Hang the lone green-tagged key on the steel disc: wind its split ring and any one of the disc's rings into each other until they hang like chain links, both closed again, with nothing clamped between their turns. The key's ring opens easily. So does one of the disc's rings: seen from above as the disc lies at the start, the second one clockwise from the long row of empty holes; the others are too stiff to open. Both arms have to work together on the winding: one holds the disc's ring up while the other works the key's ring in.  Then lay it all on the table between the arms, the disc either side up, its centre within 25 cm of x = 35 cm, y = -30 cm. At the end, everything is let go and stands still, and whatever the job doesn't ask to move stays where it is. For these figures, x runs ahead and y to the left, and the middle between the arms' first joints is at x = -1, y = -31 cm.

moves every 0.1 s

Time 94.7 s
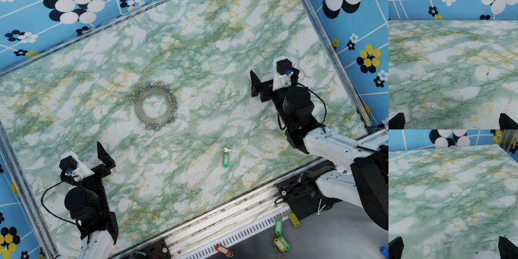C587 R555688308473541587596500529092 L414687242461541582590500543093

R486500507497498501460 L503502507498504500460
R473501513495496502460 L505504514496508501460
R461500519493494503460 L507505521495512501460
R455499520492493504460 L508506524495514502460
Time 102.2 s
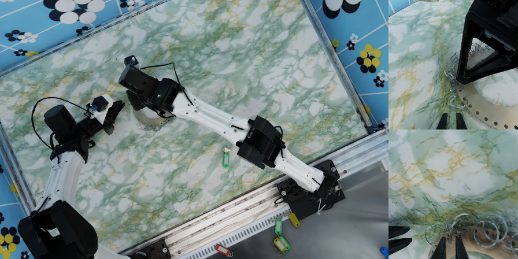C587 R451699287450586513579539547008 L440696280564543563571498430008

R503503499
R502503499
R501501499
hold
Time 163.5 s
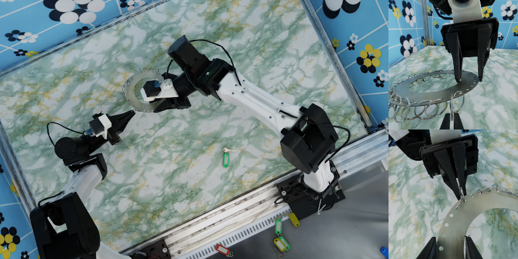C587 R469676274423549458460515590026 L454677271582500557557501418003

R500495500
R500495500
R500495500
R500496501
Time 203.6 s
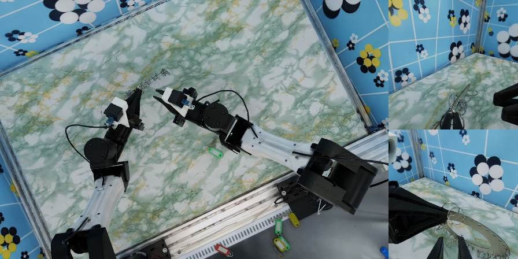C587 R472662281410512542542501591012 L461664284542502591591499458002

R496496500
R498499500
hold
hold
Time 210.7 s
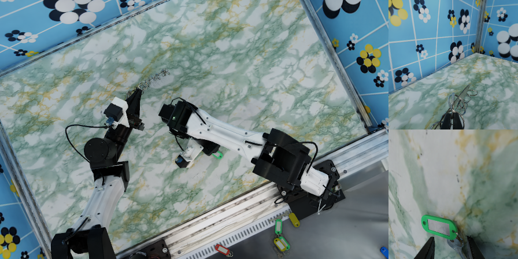C587 R515701244533587464438549561030 L461664284542502591591499458002

R499502497502499503500
R497502498503499503500
R495502499503499504500
R494502500503499504500
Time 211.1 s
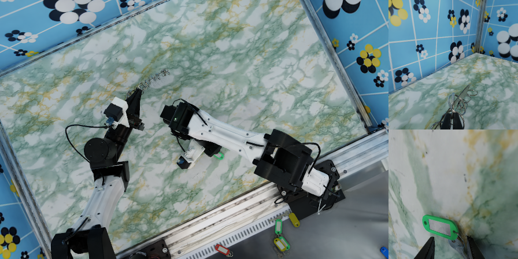C587 R516701243534587464438549561030 L461664284542502591591499458002

R494502501503499504500
R494502501503499504500
R494502501503499504500
R494502501502499503500
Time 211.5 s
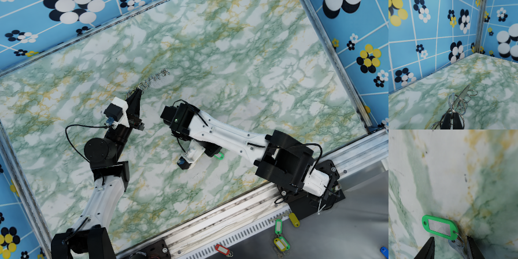C587 R516701243533588466437548561030 L461664284542502591591499458002

R494502501502500503500
R494502501
R494502501
R494502501
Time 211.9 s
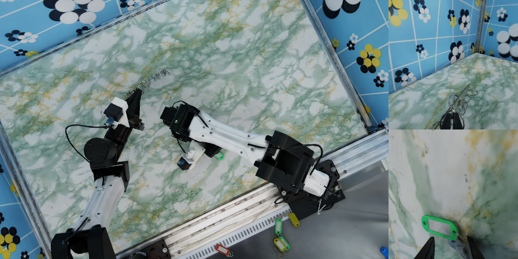C587 R516701243533588466437547561030 L461664284542502591591499458002

R494502501
R494502501
R495501501500500502491
R497500501500500502491
R498499500500500502488
R500497499499501501493
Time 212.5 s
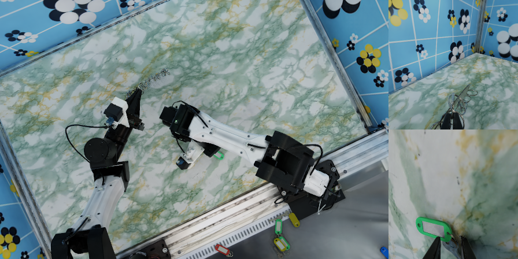C587 R515702244531589468436545562016 L461664284542502591591499458002

R501496499499501500491
R502495498499501499494
R503494498498501499495
R504493498
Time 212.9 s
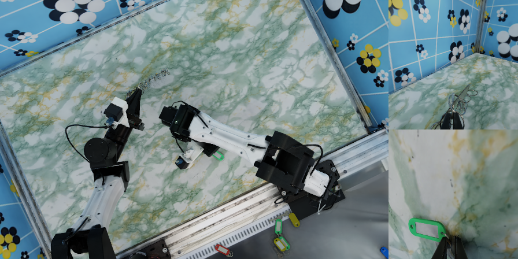C587 R514703244530590468435543562006 L461664284542502591591499458002

R505493497498501498500
R505493498498500498500
R505493498
R505494499
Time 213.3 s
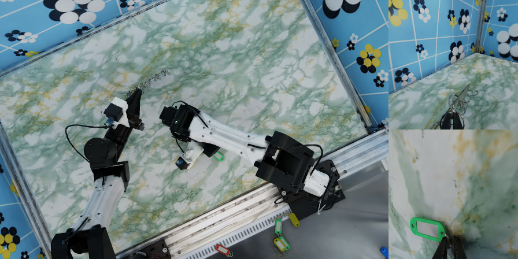C587 R514702243530589467436545562005 L461664284542502591591499458002

R503494500
R501496501
R500497501
R498497501
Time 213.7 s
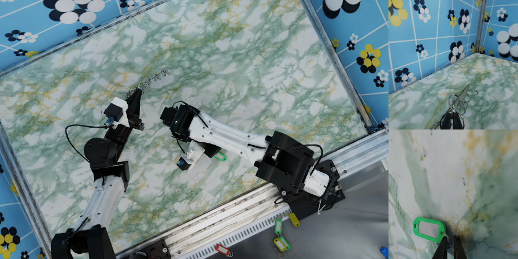C587 R515702243532588466436547561005 L461664284542502591591499458002

R498498502
R497498502
R497498501
R497498501
R498498501
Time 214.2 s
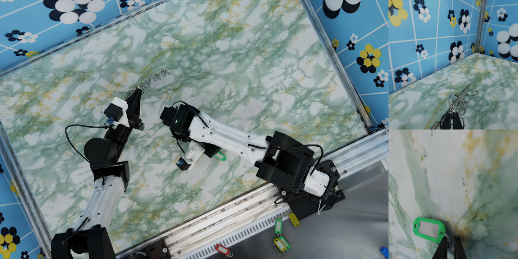C587 R515701243532589466436546561005 L461664284542502591591499458002

R499499501
hold
hold
hold
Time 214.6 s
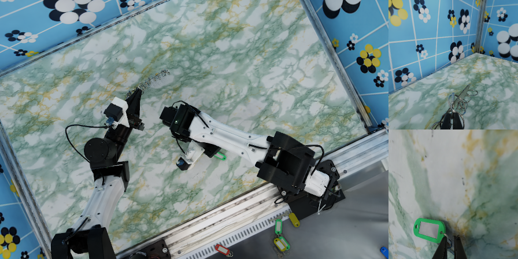C587 R515701243531589466435546561005 L461664284542502591591499458002

hold
hold
hold
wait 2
R500501500500500500509
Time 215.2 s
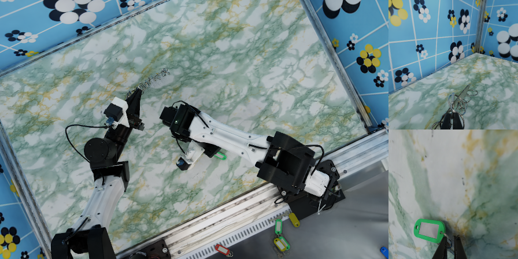C587 R515701243531589466435546561007 L461664284542502591591499458002

R500502500500500500509
R500501500500500500516
R500501500500500500511
R500501500500500500506
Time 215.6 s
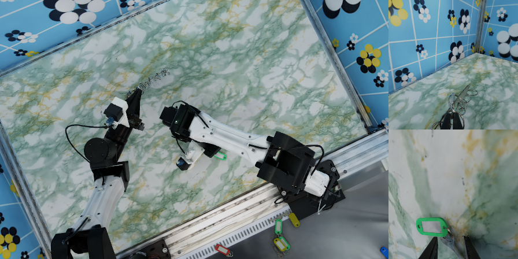C587 R515701243531589466435546561024 L461664284542502591591499458002

hold
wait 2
R499501501500500500506
R497500501500500500506
R497500501
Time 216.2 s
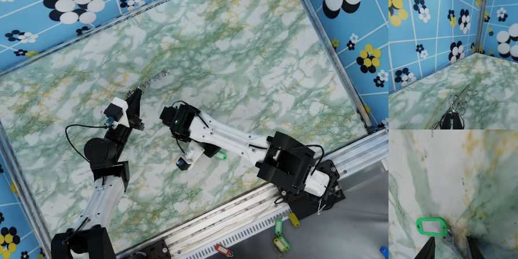C587 R515701243531589467435545561029 L461664284542502591591499458002

R498500501
hold
hold
hold
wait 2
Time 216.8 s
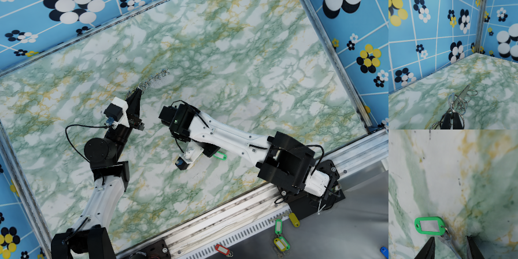C587 R514701243530589467435545561029 L461664284542502591591499458002

R501502499
R501502499
R502502499
R502502499
R502503499
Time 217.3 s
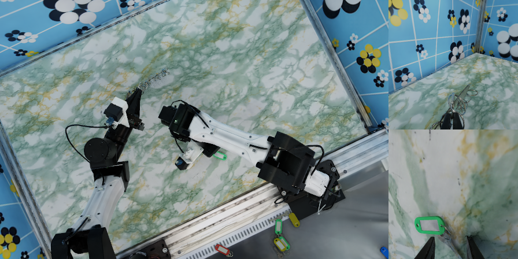C587 R514700243530589467435545561029 L461664284542502591591499458002

R502503499
R501503500
hold
hold
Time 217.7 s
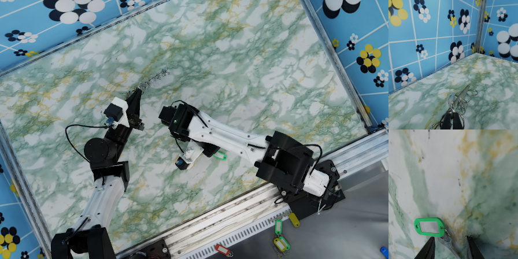C587 R514701243531589467435546561029 L461664284542502591591499458002

hold
hold
R500498498502492499500
R499496497503485497500
R501497497504478498500
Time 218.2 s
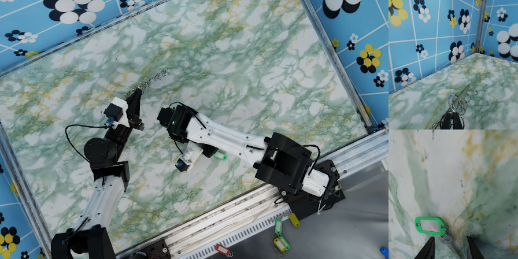C587 R513701243533589469432545557029 L461664284542502591591499458002

R503499496504474499500
R508500498503472499500
R509500501503471499500
R510501502503473500500
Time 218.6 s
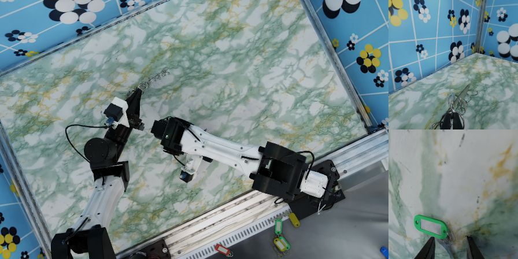C587 R513701241539590480419544538029 L461664284542502591591499458002

R511501501503475501500
R510500502503482501500
R506499503503489503500
R504498504503494504500
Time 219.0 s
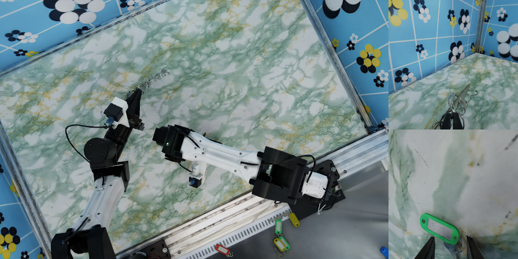C587 R516701240544589486415546525029 L461664284542502591591499458002

R504499503503496503500
R502498503503497503500
R500498503503498503500
R500498503503498503500
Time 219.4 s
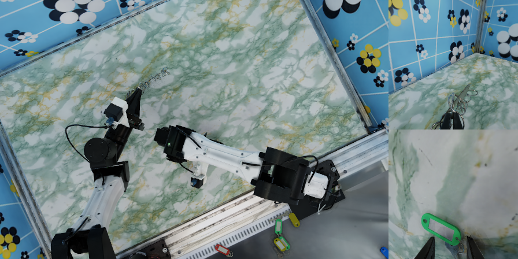C587 R517701240544589486414546524029 L461664284542502591591499458002

R500498503503498503500
R500498503503498503500
R499498503503498503500
R498498503503499502500
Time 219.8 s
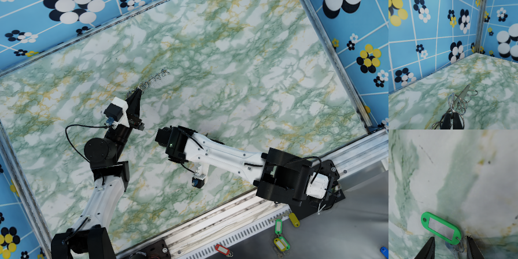C587 R517702241542590488413544523029 L461664284542502591591499458002

R498498502
R499498501
R499498500
R500498499
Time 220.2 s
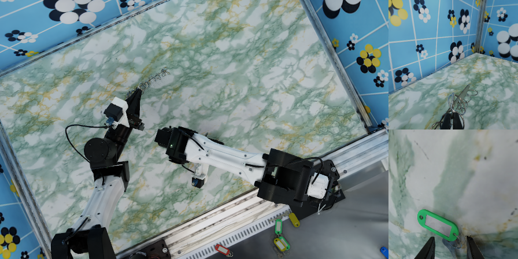C587 R517702241541591490412542523029 L461664284542502591591499458002

R501498499
hold
hold
hold
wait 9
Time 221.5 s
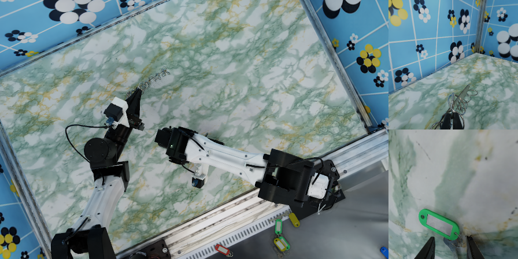C587 R517701241541591490413542523029 L461664284542502591591499458002

hold
hold
hold
hold
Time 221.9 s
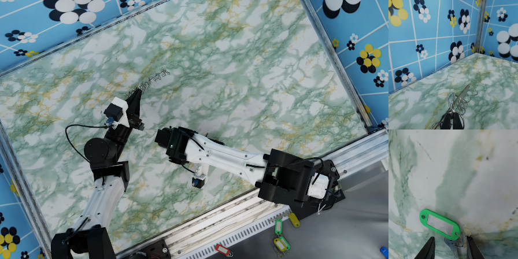C587 R517701241541590490413543523029 L461664284542502591591499458002

hold
hold
hold
hold
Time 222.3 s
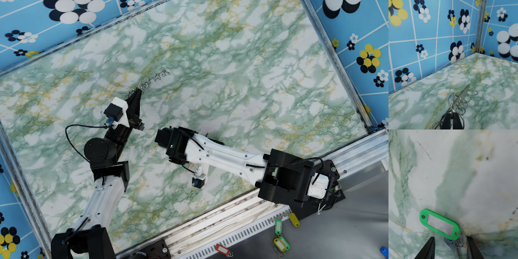C587 R517701241541590490413543523029 L461664284542502591591499458002

hold
hold
hold
hold
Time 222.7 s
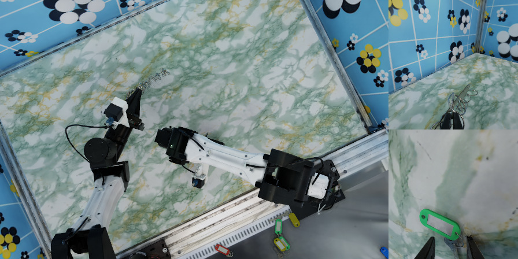C587 R517701241541590490413543523029 L461664284542502591591499458002

hold
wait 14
R500502500
R501503500
R502504500
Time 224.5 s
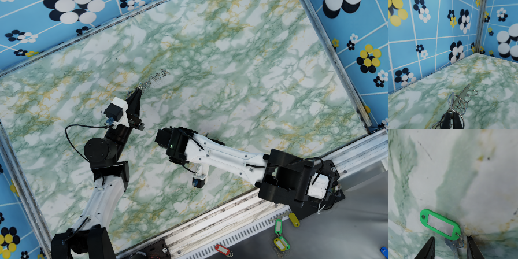C587 R518701241542590490413543523029 L461664284542502591591499458002

R503504500
R502502501
R501501501
R498501501
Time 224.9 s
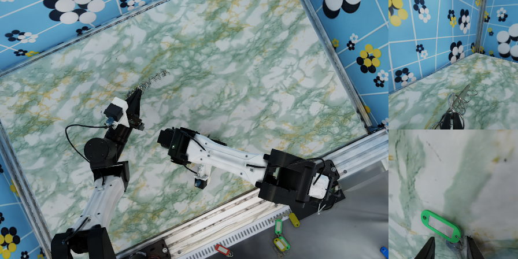C587 R520701240544589489414545523029 L461664284542502591591499458002

R496501501
R495502502
R495502502
R495502502
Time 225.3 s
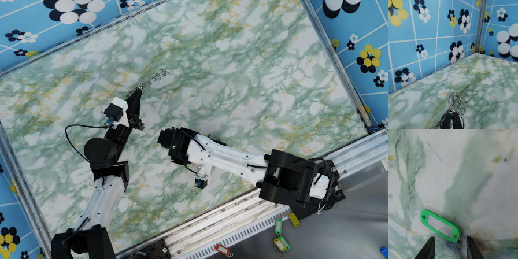C587 R519701240543590489413544523029 L461664284542502591591499458002

R496502501
R497501501
R498501501
hold
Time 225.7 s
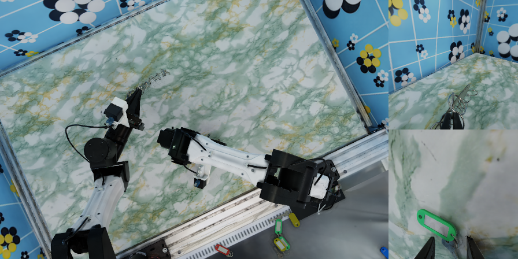C587 R519702241542590490413543523029 L461664284542502591591499458002

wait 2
R500502500500500500496
R500503501
R501503501500500500492
R502503501499499500494
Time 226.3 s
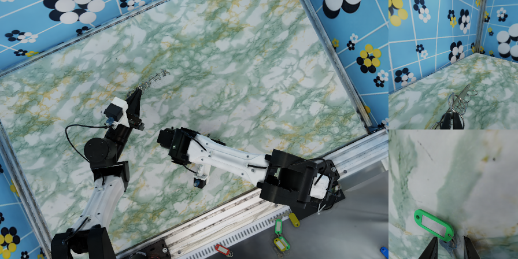C587 R518702241541591490412542524022 L461664284542502591591499458002

R502503501499499499492
R502503501499499499495
R502502500
R503502500
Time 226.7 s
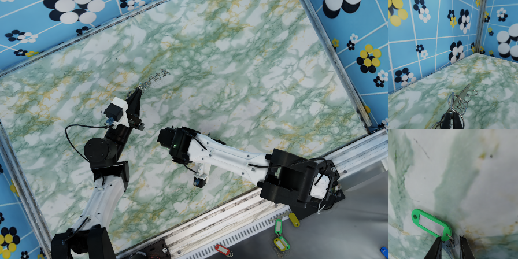C587 R518702241540591490412541524016 L461664284542502591591499458002

R503502499
R503502499
R503502499
R503502499
R503502499
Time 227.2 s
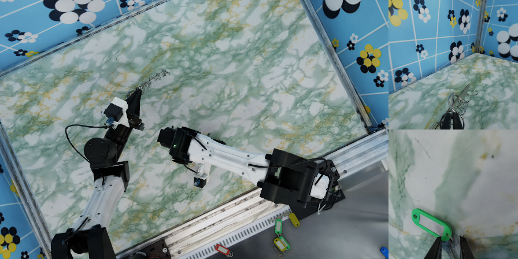C587 R518702241540591490412541523016 L461664284542502591591499458002

R503502499
R503502499
R503501499
R503501499
R503501499
R502502499
R502501500
R501501500
hold
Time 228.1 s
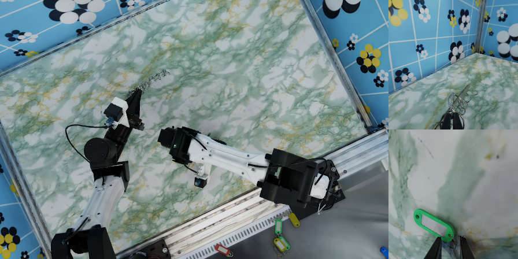C587 R519702241541591490412542523016 L461664284542502591591499458002

hold
hold
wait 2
R499501500
R498501500500501500495
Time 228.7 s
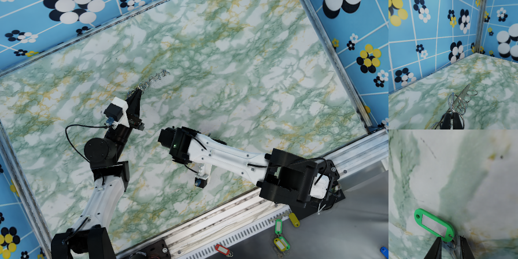C587 R519702241542590490412543522015 L461664284542502591591499458002

R498501500500501500495
R498501501
R498500501
R498500501
R498500501
hold
R499499501
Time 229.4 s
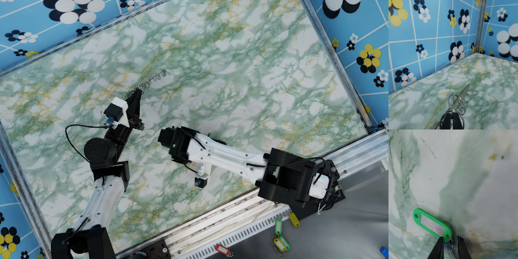C587 R519703241542590489413544522012 L461664284542502591591499458002

R499498501501500501495
R500497501501500501495
R500495500
R500494499
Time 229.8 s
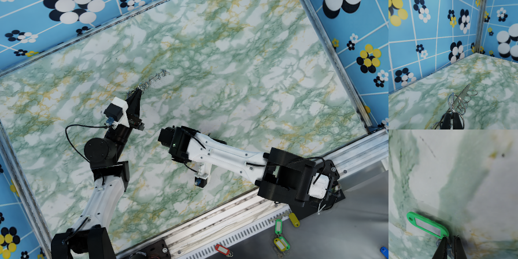C587 R519703241543590489413544523005 L461664284542502591591499458002

R500494499
R500494499
R500494499
R501494499
R500494499
R500494499
R500494499
R501495500
R500495500
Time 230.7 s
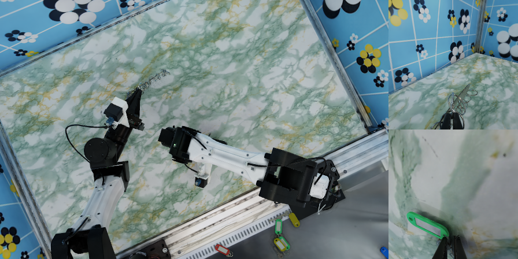C587 R519702241542590489413543523005 L461664284542502591591499458002

R500497500
hold
hold
hold
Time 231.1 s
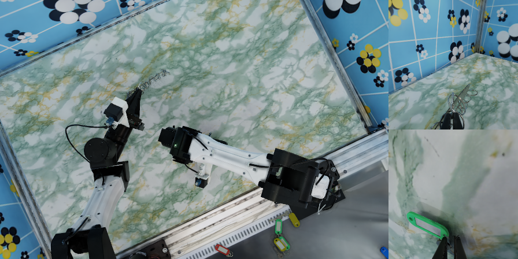C587 R519701241541590490413543523005 L461664284542502591591499458002

R500500500500500500507
R500501500500500500507
R500501500500500500513
R500501500500500500509
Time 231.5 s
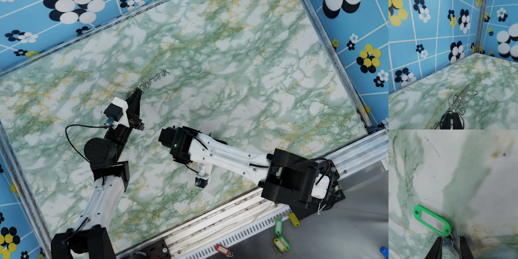C587 R519701241542590490413543523017 L461664284542502591591499458002

R502500500500500500515
R503499499500500500510
R505498499500500500515
R504497499500500501511
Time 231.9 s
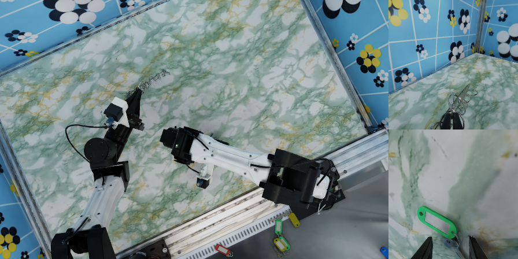C587 R521701241542590489413544523036 L461664284542502591591499458002

R504497499500500501512
R502498499500500501507
hold
hold
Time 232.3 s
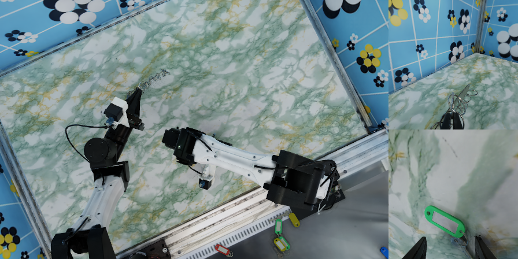C587 R522700240542590489413544523045 L461664284542502591591499458002

hold
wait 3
R499499500501508504488
R500496499503515506488
R500494499503521508493
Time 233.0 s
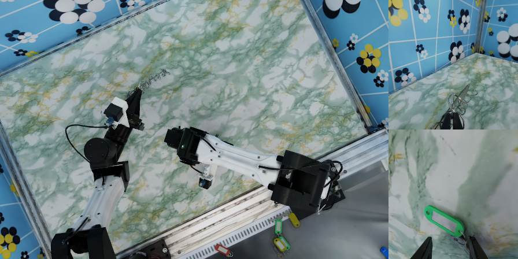C587 R523700240539591489414541530034 L461664284542502591591499458002

R497494498503524510500
R495496497503526510500
R494498496502527510500
R493499495502527510500
